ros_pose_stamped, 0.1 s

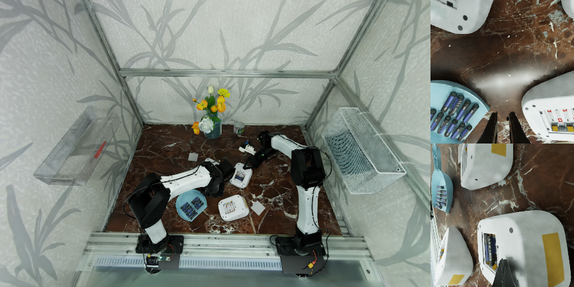R 365 -96 63, -22 67 -71, 67 -42 -61, 0. L 209 75 73, 8 -1 -100, -16 -99 0, 14. Camera -131 60 892, 62 1 -78, 1 -100 0
right_pose: {position: {x: 0.3646, y: -0.0964, z: 0.0634}, orientation: {x: -0.843, y: -0.381, z: -0.041, w: 0.378}}
right_gripper: {position: 0.0000}
left_pose: {position: {x: 0.2091, y: 0.0754, z: 0.0727}, orientation: {x: 0.996, y: -0.079, z: 0.042, w: 0.004}}
left_gripper: {position: 0.0139}

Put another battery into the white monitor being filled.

right_pose: {position: {x: 0.3666, y: -0.1021, z: 0.0508}, orientation: {x: -0.851, y: -0.383, z: -0.036, w: 0.357}}
left_pose: {position: {x: 0.1753, y: 0.1181, z: 0.0778}, orientation: {x: 0.950, y: -0.312, z: 0.013, w: -0.001}}
left_gripper: {position: 0.0144}
